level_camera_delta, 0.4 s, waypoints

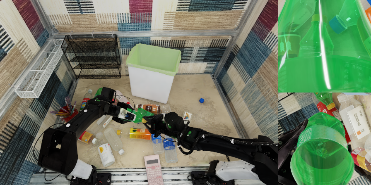R 21 676 359, -76 37 53, 3 84 -54, 29. L -59 714 414, 73 67 15, -32 52 -79, 62. Camera 868, -1 78 63, 100 2 0

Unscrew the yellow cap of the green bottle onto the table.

R499499500561472457490 L501500500501501500493
